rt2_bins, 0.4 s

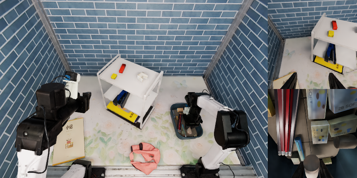R 249 -296 61, -24 -1 -97, 3 -100 0, 26. L 235 267 424, 87 -14 -48, -16 -99 -1, 55. Camera -125 63 893, 64 -2 -77, -1 -100 1

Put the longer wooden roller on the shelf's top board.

0 139 170 182 92 60 140 213 129 129 127 129 129 129 99
